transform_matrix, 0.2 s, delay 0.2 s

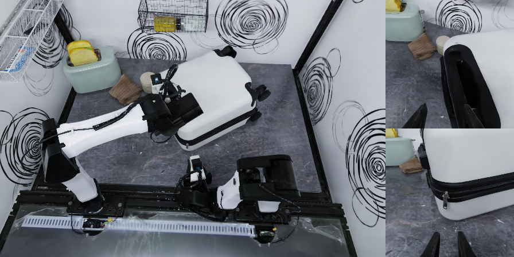R 155 -43 88, 95 25 -18, 26 -97 0, 23. L 287 68 273, 81 24 -54, 31 -95 5, 44. Camera -176 -43 894, 51 0 -86, 3 -100 2
right matrix: 0.179 0.258 0.949 0.155 0.045 -0.966 0.254 -0.043 0.983 -0.003 -0.184 0.088; gripper: 0.023
left matrix: 0.505 0.311 0.805 0.287 0.207 -0.949 0.237 0.068 0.838 0.047 -0.544 0.273; gripper: 0.044

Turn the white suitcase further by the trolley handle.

right matrix: 0.172 0.216 0.961 0.179 0.045 -0.976 0.211 -0.033 0.984 0.007 -0.178 0.081
left matrix: 0.560 0.427 0.710 0.312 0.253 -0.904 0.344 0.062 0.789 -0.013 -0.615 0.261
